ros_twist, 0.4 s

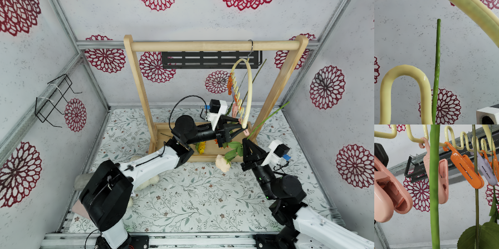R 279 -155 294, 89 35 28, 44 -82 -36, 3. L 290 -122 376, 5 -97 25, -99 -1 15, 19. Camera -59 59 798, 64 -1 -77, -1 -100 0

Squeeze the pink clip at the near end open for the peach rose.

right_twist: {linear: {x: -0.007, y: -0.001, z: 0.021}, angular: {x: -0.10, y: 0.07, z: 0.08}}
right_gripper: {position: 0.000}
left_twist: {linear: {x: 0.000, y: 0.000, z: 0.000}, angular: {x: 0.00, y: 0.00, z: 0.00}}
left_gripper: {position: 0.016}
